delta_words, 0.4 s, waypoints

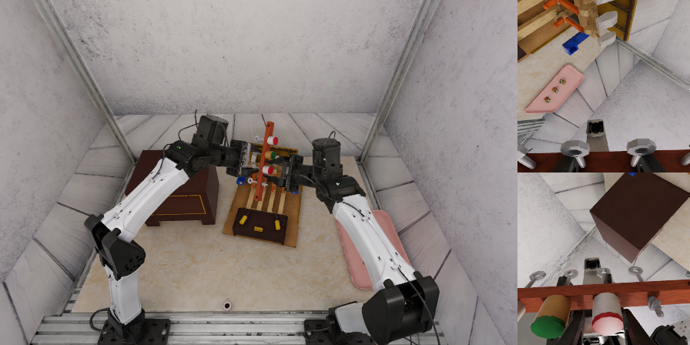R 27 523 482, -82 32 48, -16 68 -72, 36. L -5 528 522, 78 51 36, 16 -72 67, 48. Camera 881, -1 74 67, 100 1 0

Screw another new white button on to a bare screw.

R right 12 down 2 near 4 cw 2 tipright 1 close 1 L right 1 near 2 tipnear 1 close 44
